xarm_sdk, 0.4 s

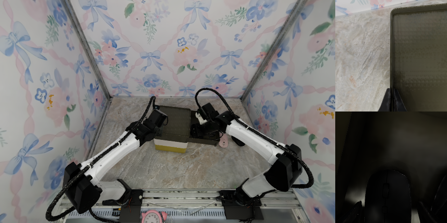R 299 -96 173, 30 23 -92, 21 -96 -17, 77. L 310 151 223, 69 -2 -73, -13 -99 -10, 5. Camera -112 85 859, 64 -1 -77, 0 -100 1
right.set_servo_cartesian([299.2, -96.5, 172.8, -169.4, -19.8, 8.8])
right.set_gripper_position(708)
left.set_servo_cartesian([310.0, 151.0, 223.2, -172.0, -42.7, -13.0])
left.set_gripper_position(42)

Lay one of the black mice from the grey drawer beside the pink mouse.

right.set_servo_cartesian([294.4, -99.3, 172.8, -169.4, -19.9, 9.4])
right.set_gripper_position(717)
left.set_servo_cartesian([310.0, 151.2, 223.2, -172.0, -42.8, -12.9])
left.set_gripper_position(0)
